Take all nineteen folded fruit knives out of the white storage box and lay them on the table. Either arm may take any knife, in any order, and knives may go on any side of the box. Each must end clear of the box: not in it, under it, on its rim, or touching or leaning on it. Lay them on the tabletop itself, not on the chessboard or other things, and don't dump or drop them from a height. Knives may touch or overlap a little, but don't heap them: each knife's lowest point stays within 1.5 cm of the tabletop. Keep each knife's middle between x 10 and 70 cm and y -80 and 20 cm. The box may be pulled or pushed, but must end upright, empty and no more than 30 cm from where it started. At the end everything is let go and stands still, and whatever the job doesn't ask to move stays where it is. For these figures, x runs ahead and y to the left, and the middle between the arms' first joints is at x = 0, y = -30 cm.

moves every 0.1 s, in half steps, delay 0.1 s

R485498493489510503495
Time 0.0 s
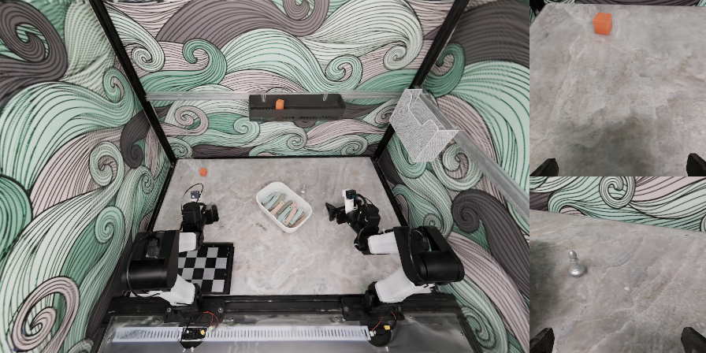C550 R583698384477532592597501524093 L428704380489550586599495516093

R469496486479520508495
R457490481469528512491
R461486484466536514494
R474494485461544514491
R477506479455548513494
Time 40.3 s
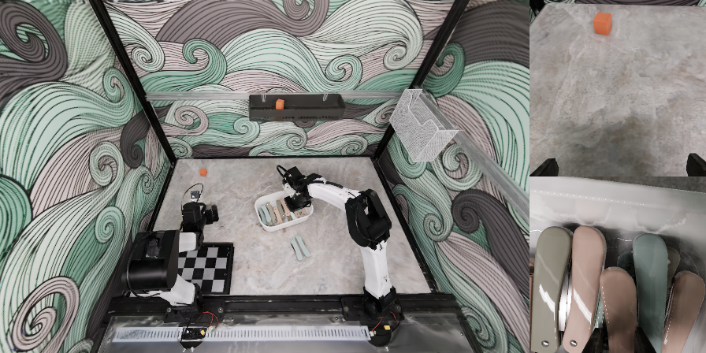C550 R538714384493598521592498540023 L428704380489550586599495516093

R508486495498500496479
R508466495
R501434491
R493402489
R498382476
R510376460508500502490
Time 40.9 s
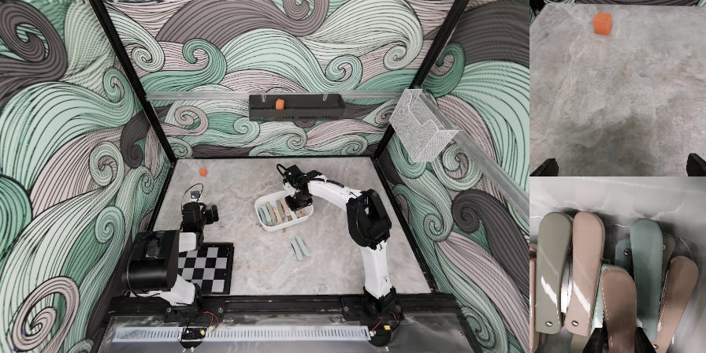C550 R539711382496599517592497540023 L428704380489550586599495516093

R521382445508500502490
R524390440507500504490
R513422459
R506452475
R498472487
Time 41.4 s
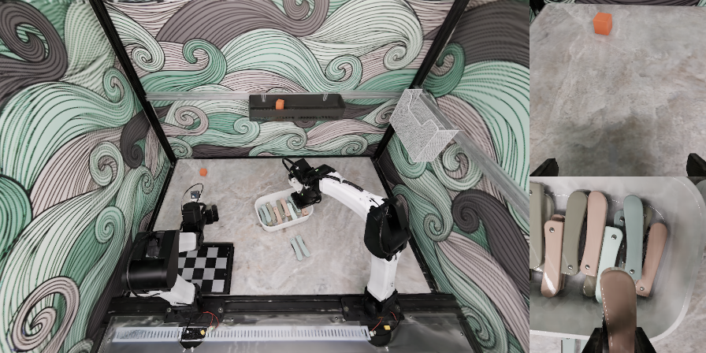C550 R543695375495598519592497540023 L428704380489550586599495516093

R495476490
R492472493
R491470495
R492470498505502503490
R493472500505502503490
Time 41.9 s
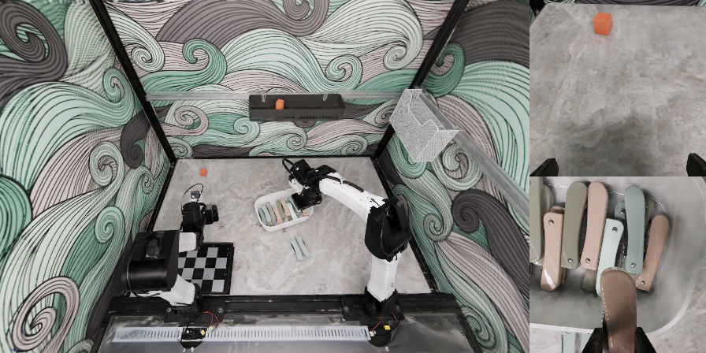C550 R543695373496598517592497540023 L428704380489550586599495516093

R495476504505502503490
R496484507
R499490506
R500496504
hold
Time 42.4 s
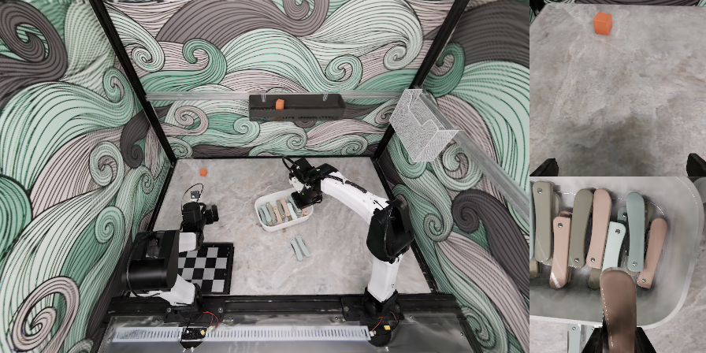C550 R543691373495598519592497539023 L428704380489550586599495516093

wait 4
R530502509500502500490
R558502516500504500490
R556502512
R571508514500506500490
R573516511498504499490
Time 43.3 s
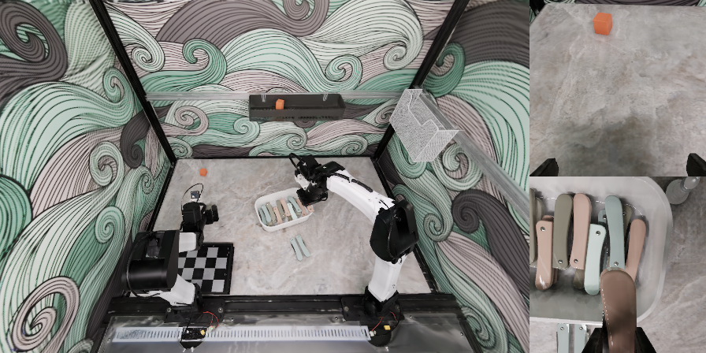C550 R549690376496598521593497535023 L428704380489550586599495516093

R579520512498504499490
R580534515497504501490
R576546518499504502490
R565554516499502502490
R547570512
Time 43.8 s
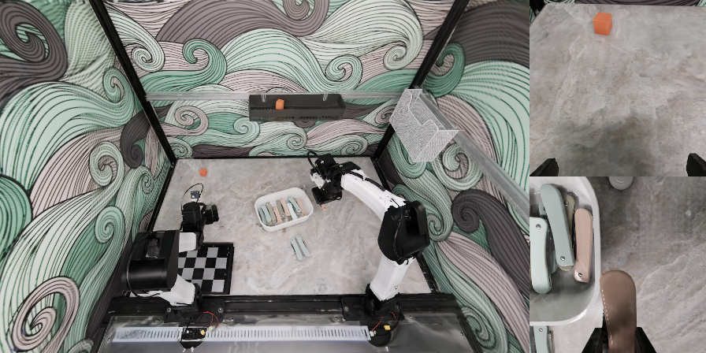C550 R564692378499598521595495529023 L428704380489550586599495516093

R531582511501498505490
R515580509501498505490
R505584508501496505490
R498590511501496505490
R498598508500496504490
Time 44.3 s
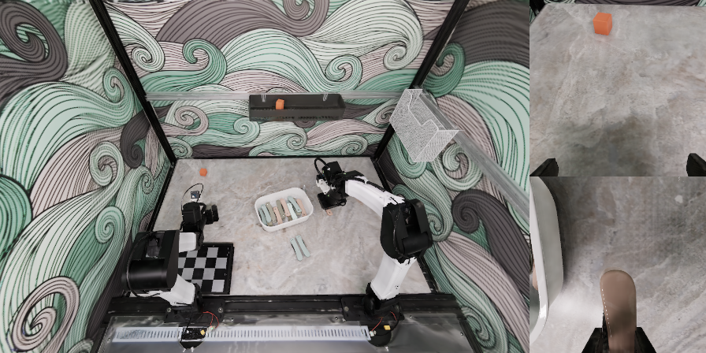C550 R571704379500598522596494527023 L428704380489550586599495516093

R498600503495498504490
R499582502495498504490
R499566502
R500550500497498505514
R500542496495498504509
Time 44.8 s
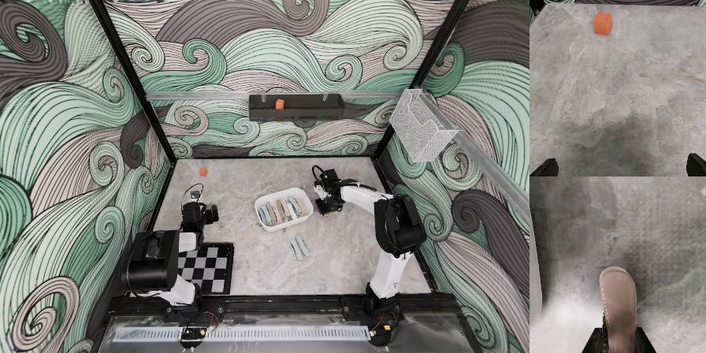C550 R571714381499597523596494528023 L428704380489550586599495516093

R501538491493498503507
R503538488492498502500
R504536486492498502500
R503532483489498503500
R502500485490498501500
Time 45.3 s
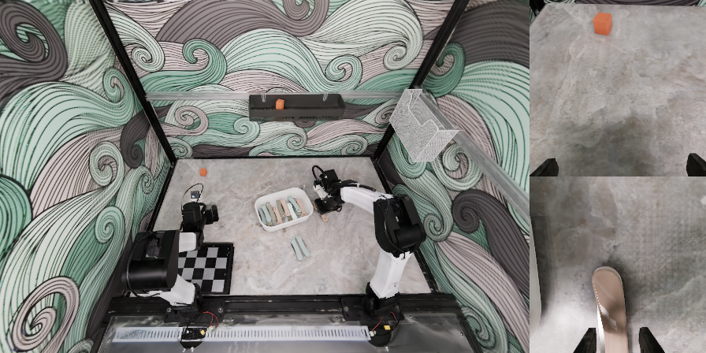C550 R571716382499597525596494528031 L428704380489550586599495516093

R501466487492498502500
R488426488495496501504
R475390492498492503500
R444378488500488504500
R419386479500484504500
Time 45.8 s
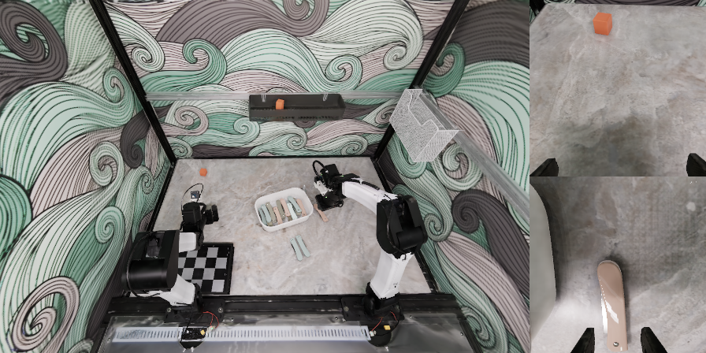C550 R571709382499597522596495528034 L428704380489550586599495516093

R403428467495482501500
R415462463490486501500
R435484468491492499500
R466502479489498498500
R472510485492500498500
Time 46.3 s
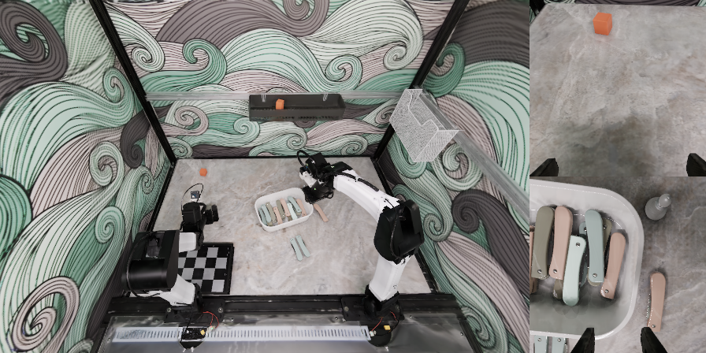C550 R553690381493596527592496540034 L428704380489550586599495516093

R471514490492500498500
R466512491494498499500
R466508494
R474508496
R479510497495500497500
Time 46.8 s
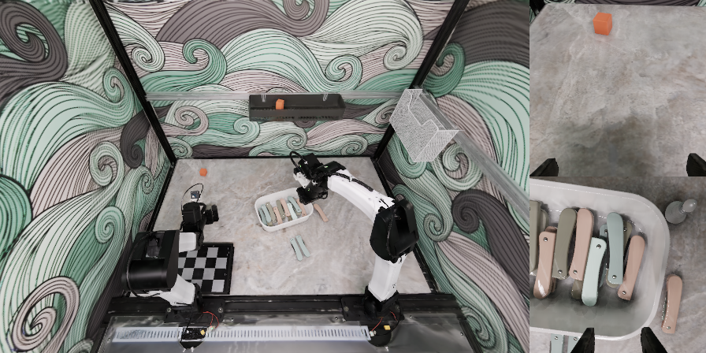C550 R547690379492596525591497541034 L428704380489550586599495516093

R480512495
R480512495495498497500
R480512495
R485512498
R489512498
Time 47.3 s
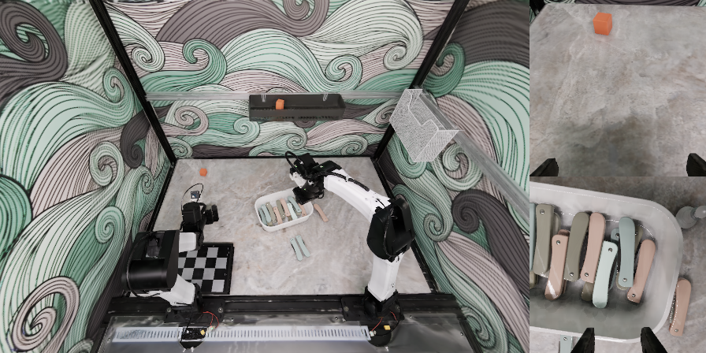C550 R543689379491597525590497543034 L428704380489550586599495516093

R495514497
R497514498
R497514498
R497514498
R498512499
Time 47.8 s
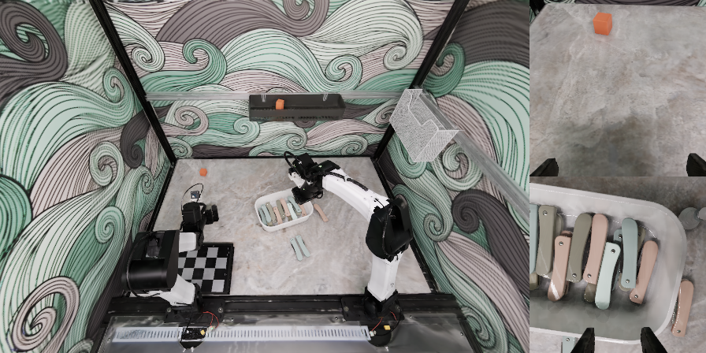C550 R542690379492597524590497543034 L428704380489550586599495516093

R501508498
hold
hold
hold
R497514521
R490530543498502499500
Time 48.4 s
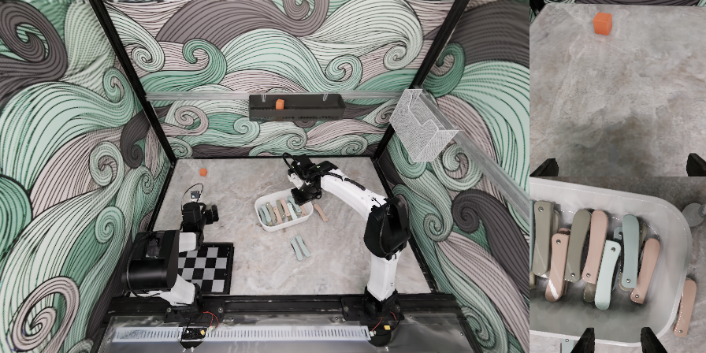C550 R542691379493597523590497542034 L428704380489550586599495516093

R487548564
R490560571497504498500
R494558569
R497558568500504500500
R497560563
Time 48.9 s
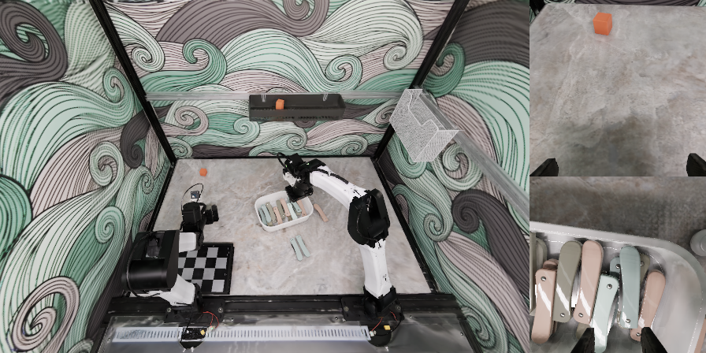C550 R538701389495598520591496541034 L428704380489550586599495516093

R499548548
R502552536
R503552530
R502546527
R505550519
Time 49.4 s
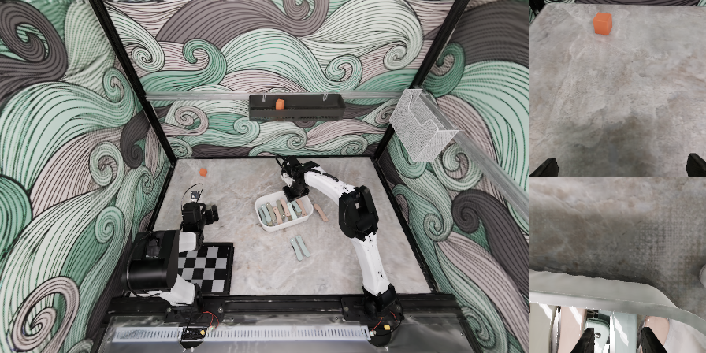C550 R537711396495598520592496540034 L428704380489550586599495516093

R508542507
R508532502
R508522502
R508516502
R509518501
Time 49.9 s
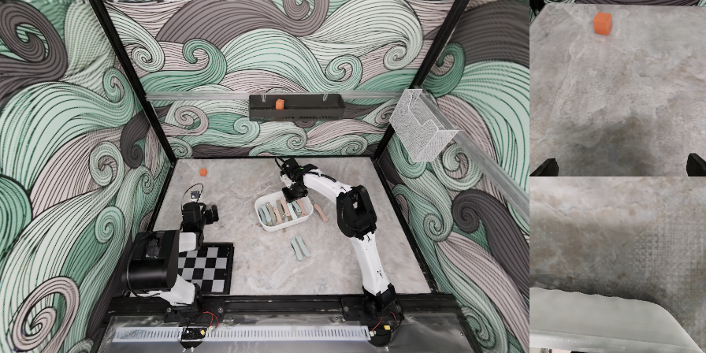C550 R536714397494598521592497540034 L428704380489550586599495516093

R509518501
R509518501
R509516501
R509512501497500498466
R504506500497500501466
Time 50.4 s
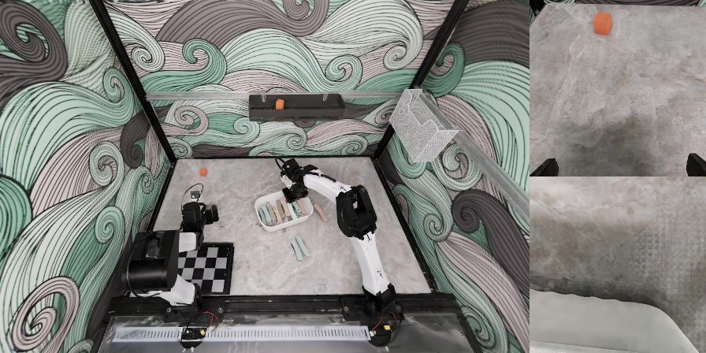C550 R537716397494598521591496540034 L428704380489550586599495516093

R501502498497500501480
R503500499498500499480
R501480498498500499480
R499460497
R490426489
R480394483
R490382459
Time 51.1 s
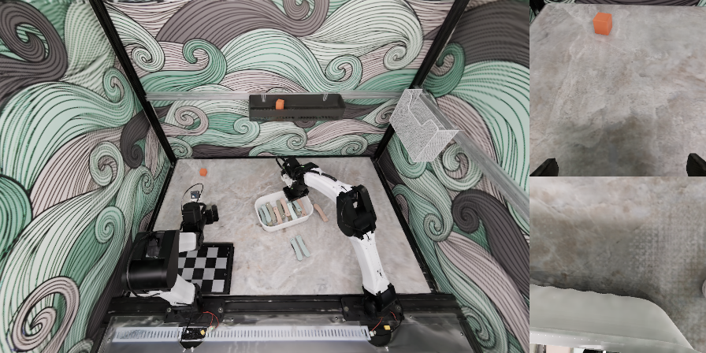C550 R537712397495598520591496541022 L428704380489550586599495516093

R506382436
R515388420
R520388421
R511412446505502503490
R502440466
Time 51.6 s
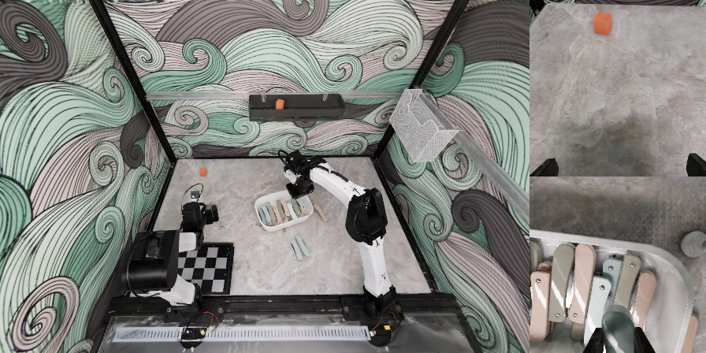C550 R540699390496598518591496541022 L428704380489550586599495516093

R496464479
R495474481
R494474483
R493472484
R494470487
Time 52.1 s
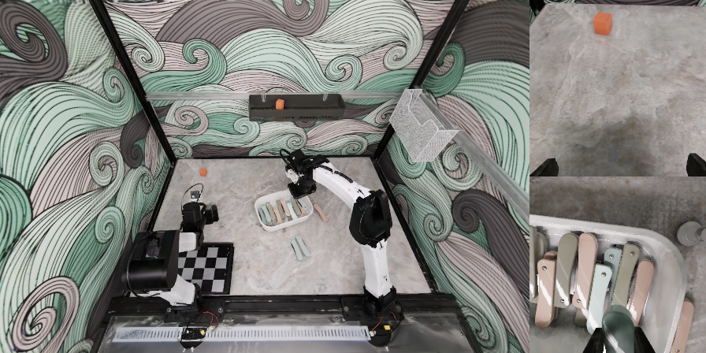C550 R541695387496598518591496540022 L428704380489550586599495516093

R497470493
R501480498
R502494501
R502504501
R502508501
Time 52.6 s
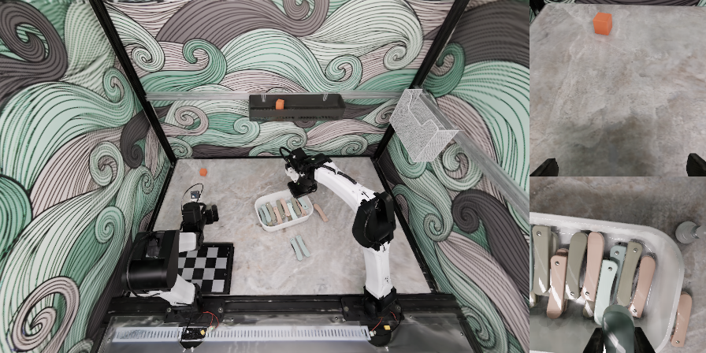C550 R540691385495598521592497540022 L428704380489550586599495516093

R501506503
R499506502
R499506502
R501506503
R499506502
R499506502
R499506502
R499506502
R501506503
R499506502
R499506502
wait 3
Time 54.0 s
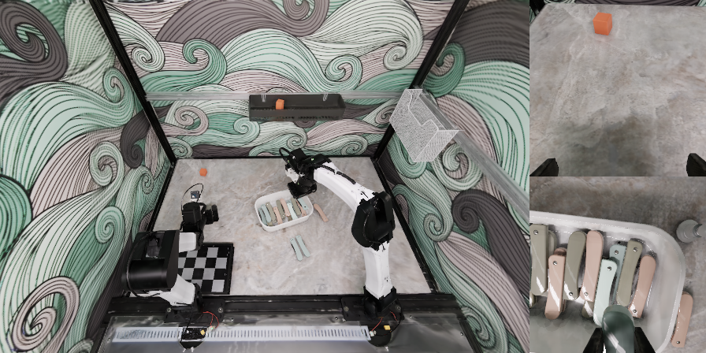C550 R540691385495598520592496540022 L428704380489550586599495516093

hold
R529498506500502500490
R559498510500504500490
R563498508
R578492510501506503490
R577474511506506506490
R581466513509504505490
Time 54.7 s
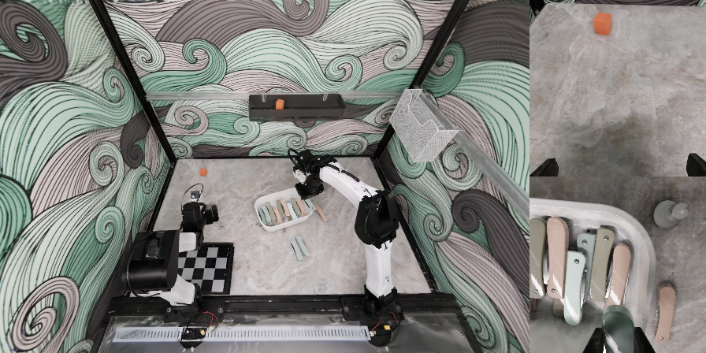C550 R551696386499599516593495536022 L428704380489550586599495516093

R558464509508502507490
R555480510508502507490
R557496506506502506490
R570506505503502507490
R551496508506502506490
